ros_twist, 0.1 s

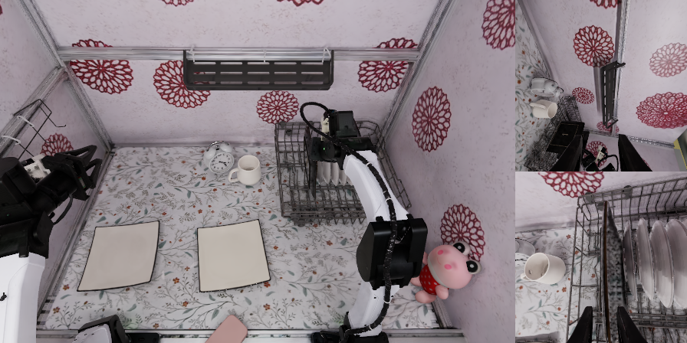R 501 -246 244, 66 16 -73, 3 -98 -19, 25. L 329 317 409, 95 -25 -19, 19 -4 98, 36. Camera -112 -56 896, 63 0 -78, 0 -100 0

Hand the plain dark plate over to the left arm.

right_twist: {linear: {x: 0.039, y: 0.010, z: -0.046}, angular: {x: 0.03, y: 0.00, z: 0.00}}
right_gripper: {position: 0.025}
left_twist: {linear: {x: 0.000, y: 0.000, z: 0.000}, angular: {x: 0.00, y: 0.00, z: 0.00}}
left_gripper: {position: 0.036}
